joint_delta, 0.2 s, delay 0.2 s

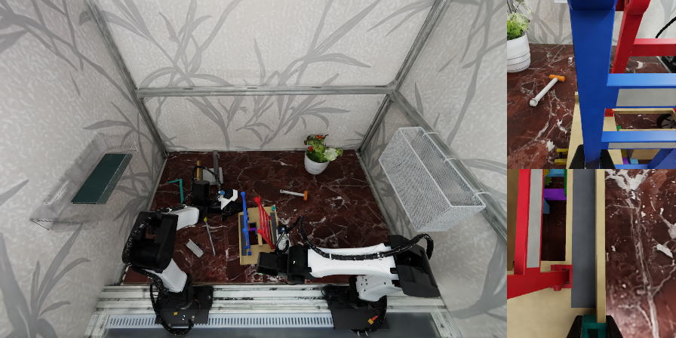R joints 80 86 55 -51 28 74, 122 -47 94, 49 4 -87, 9 -100 0, 16. L joints -9 95 40 14 72 39, 297 95 140, 7 -98 -20, -100 -8 0, 9. Camera -119 46 888, 64 1 -77, 0 -100 -1

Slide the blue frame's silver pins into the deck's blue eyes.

R500500500499500500491 L497493490508499495491
